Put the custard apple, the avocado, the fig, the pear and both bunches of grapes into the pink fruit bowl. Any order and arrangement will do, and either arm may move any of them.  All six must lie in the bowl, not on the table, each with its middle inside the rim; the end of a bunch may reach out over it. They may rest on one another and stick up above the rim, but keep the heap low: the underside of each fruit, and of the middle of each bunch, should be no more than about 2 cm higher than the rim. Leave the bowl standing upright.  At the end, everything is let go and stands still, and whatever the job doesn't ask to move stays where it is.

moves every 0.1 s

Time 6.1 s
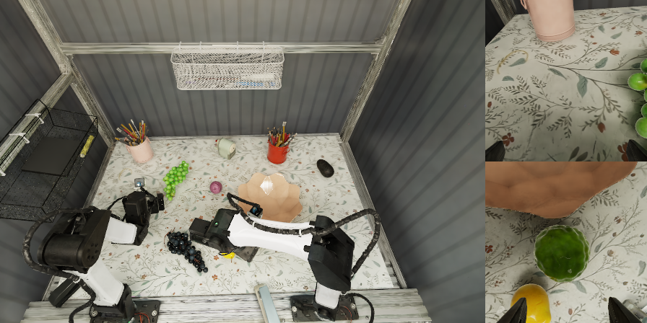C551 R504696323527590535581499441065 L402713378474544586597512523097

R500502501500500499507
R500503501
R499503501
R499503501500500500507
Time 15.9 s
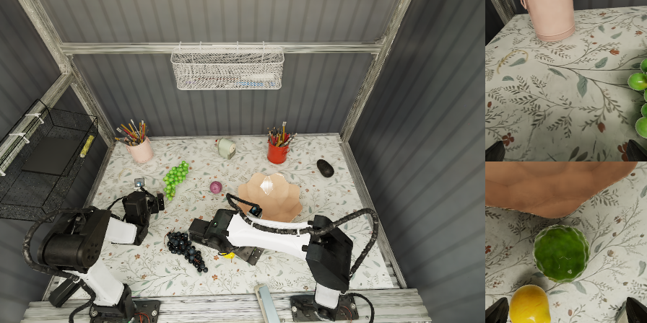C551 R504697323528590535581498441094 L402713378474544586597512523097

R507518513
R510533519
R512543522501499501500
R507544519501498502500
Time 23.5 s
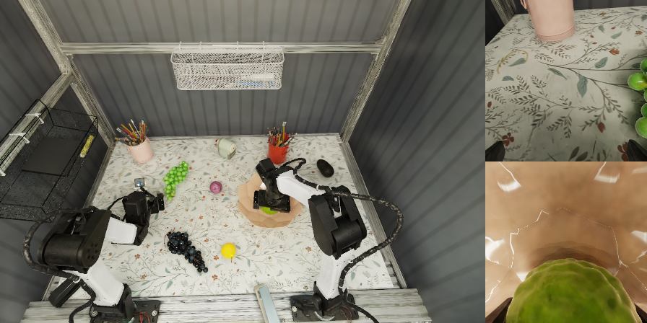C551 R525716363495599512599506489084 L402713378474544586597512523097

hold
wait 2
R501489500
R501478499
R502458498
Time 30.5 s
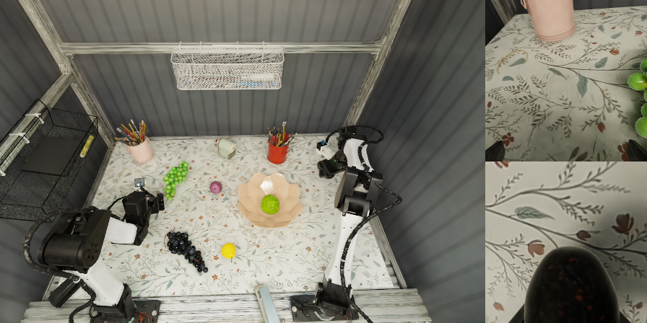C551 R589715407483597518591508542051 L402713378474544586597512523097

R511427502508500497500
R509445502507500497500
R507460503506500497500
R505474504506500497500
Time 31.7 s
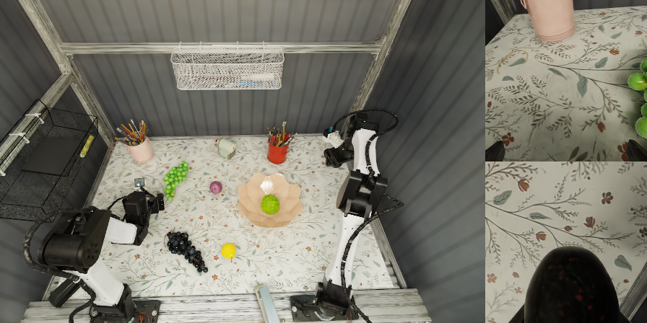C551 R592699408485596524591503542051 L402713378474544586597512523097

R501502500
R500503500
R500503500
R500503500
R500503500
R500502500
R500502500
R500502500
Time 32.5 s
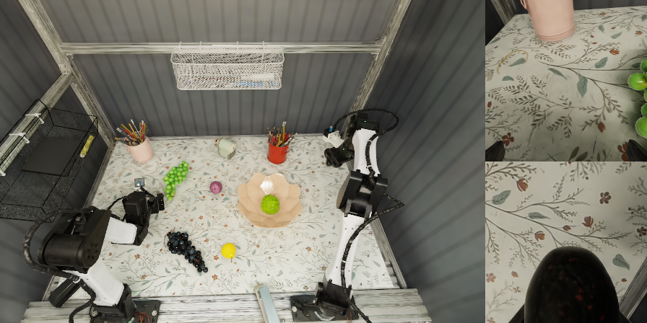C551 R592699408486596525591503542051 L402713378474544586597512523097

R500503500
R499503500
R499504499
R499505499
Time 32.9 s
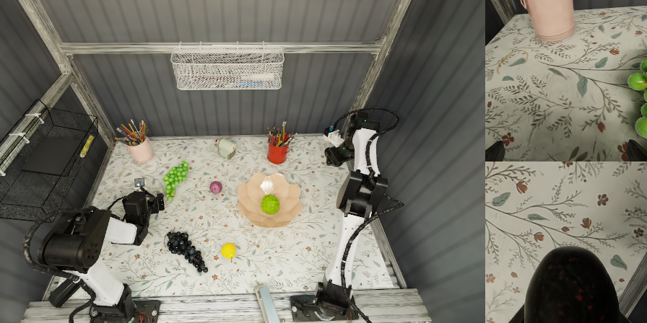C551 R592698408486596525591502542051 L402713378474544586597512523097

R499506498
R499506498
R492496497
R485487495499500500500
R471474489498500499500
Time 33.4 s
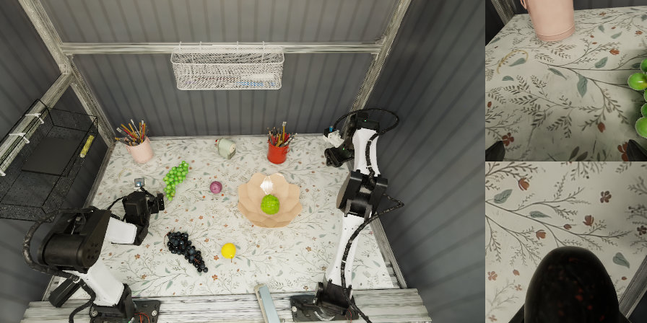C551 R591698407486596523591503542051 L402713378474544586597512523097

R457462484
R439452476499500498500
R430447469500501498500
R426455465500503498500
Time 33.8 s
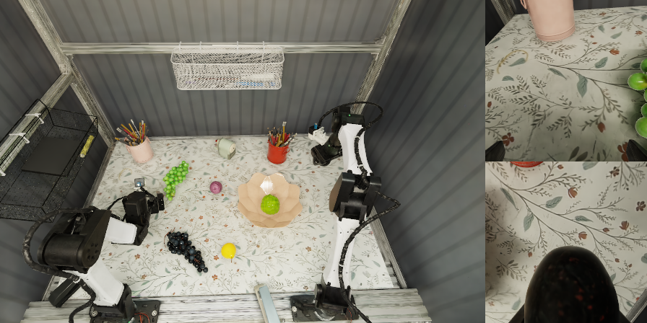C551 R573688400487597520589502546051 L402713378474544586597512523097

R426469463499504499500
R428483464498505499500
R429490467498506498500
R429492470500507498500
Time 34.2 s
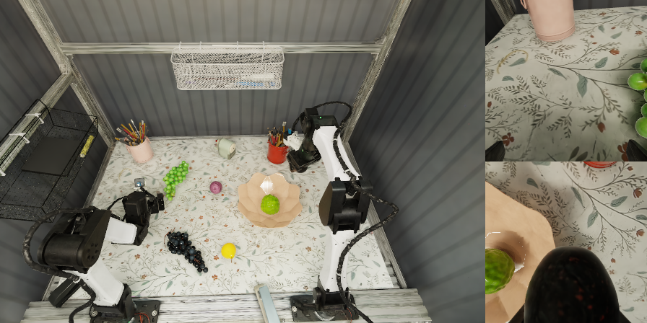C551 R548684388489598514588503548051 L402713378474544586597512523097

R429491470501507498500
R429495470501507499500
R431499470501508499500
R441517473501508499500
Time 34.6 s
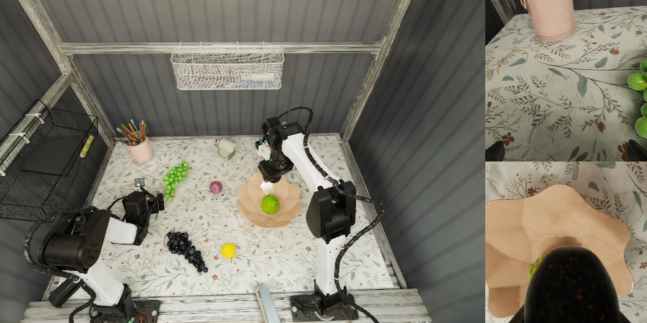C551 R523686377492599511587501549051 L402713378474544586597512523097

R450532477501508499500
R467542486502508500500
R478543497504507501500
R488538505505506502500
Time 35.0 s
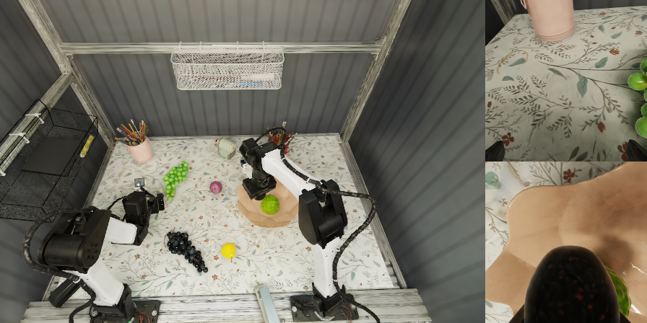C551 R513701368496600506589501546051 L402713378474544586597512523097

R492534509506505502500
R494528510506504502500
R495525508505503502500
R495517506503502501500
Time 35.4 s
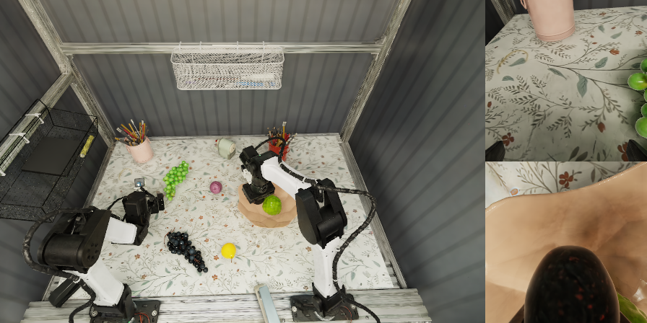C551 R512709370495599509590501544051 L402713378474544586597512523097

R496511505502502501500
R497506503502502501514
R498504502502502500513
R498504500501502500509
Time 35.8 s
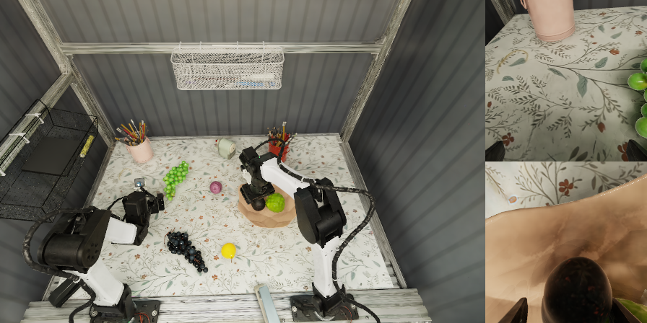C551 R512711371494599511590501543063 L402713378474544586597512523097

R499503499
R499503499
R499502498
hold
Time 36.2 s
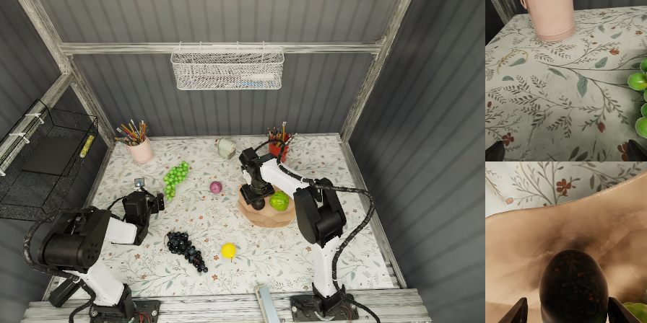C551 R512711371494599511591501542064 L402713378474544586597512523097

hold
hold
hold
hold
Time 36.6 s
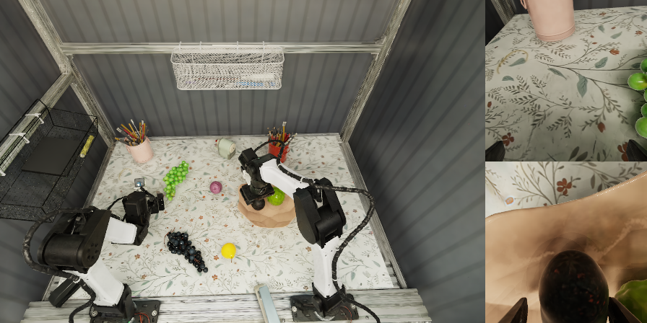C551 R512712371495599511591500542064 L402713378474544586597512523097

R500488499
R500476498
R498456491
R495437486
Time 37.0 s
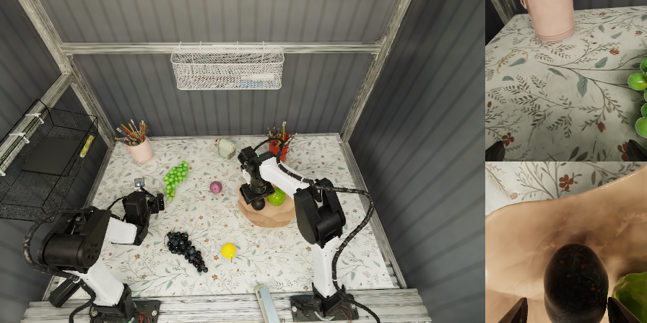C551 R512709370495599510591500542064 L402713378474544586597512523097

R484442462
R476454440
R471475423499502500506
R470491419498503499506
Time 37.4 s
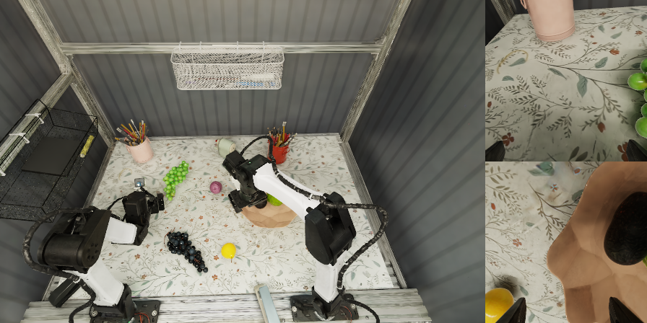C551 R501695351493599512589501546067 L402713378474544586597512523097

R474501429499506499506
R476503438500508500500
R480502451502508501500
R481501460503508502500
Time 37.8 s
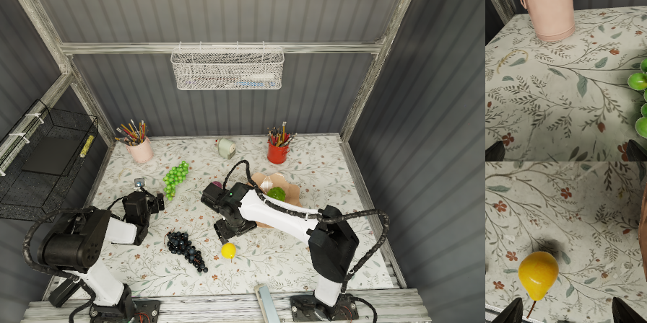C551 R493698328496600509589499546071 L402713378474544586597512523097

R485500471503508503500
R488499478503507503500
R493497490503506503500
R497494498503505502500
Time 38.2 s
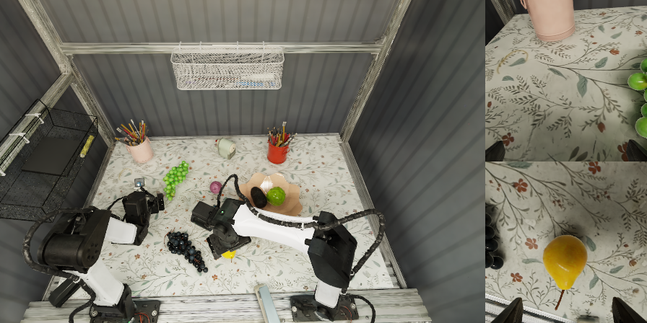C551 R489701320496600509590500543071 L402713378474544586597512523097

R500493504503504502500
R501492505503503501500
R501492504503501501500
R501492504503501501500
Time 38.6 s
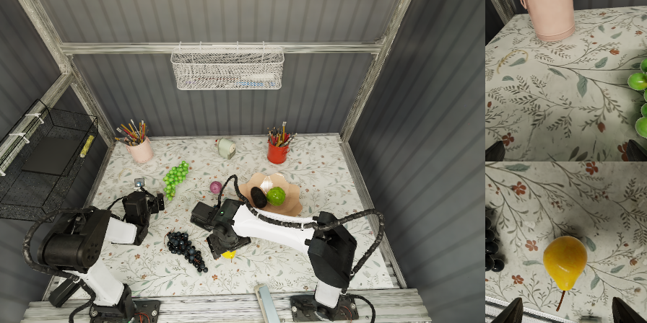C551 R489700320496599510591499541071 L402713378474544586597512523097

R501492504
R501494503
R500496502
R500498501
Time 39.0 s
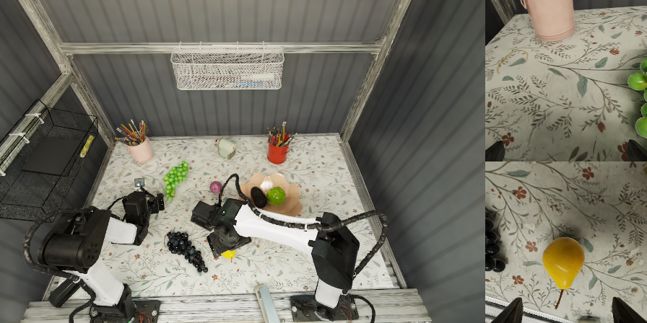C551 R489699321495599512591499541071 L402713378474544586597512523097

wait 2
R499511500
R498523499
R497538500
R498550499
